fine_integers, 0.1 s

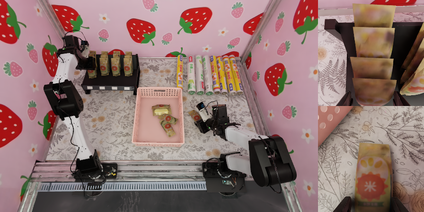R 255 -222 19, 54 33 -77, 52 -86 0, 51. L 553 399 148, 54 -1 -84, -5 -100 -2, 52. Camera -167 -3 889, 51 1 -86, -1 -100 -1
25499,-22151,1874,-26904,-7491,-9652,5127,55254,39866,14816,-30092,822,-8769,5172

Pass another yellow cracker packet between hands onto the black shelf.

25677,-22259,1601,-27113,-7291,-9641,4534,55251,39863,14799,-30094,826,-8770,5166
